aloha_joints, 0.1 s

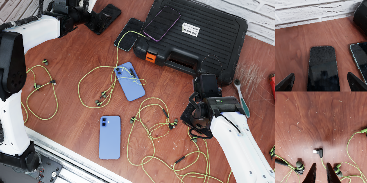R joints 28 115 84 -56 2 37, 341 -128 41, 5 -1 -100, -16 -99 0, 21. L joints 11 128 87 1 19 16, 588 358 59, 77 -20 -61, -25 -97 0, 94. Camera 149 1 758, 28 12 -95, 42 -91 1
[0.196, 2.240, 1.519, 0.026, 0.338, 0.281, 1.00, 0.497, 2.000, 1.462, -0.984, 0.031, 0.647, 0.22]

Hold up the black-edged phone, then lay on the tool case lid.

[0.181, 2.326, 1.571, 0.041, 0.329, 0.266, 1.00, 0.499, 2.025, 1.435, -0.952, 0.026, 0.633, 0.22]
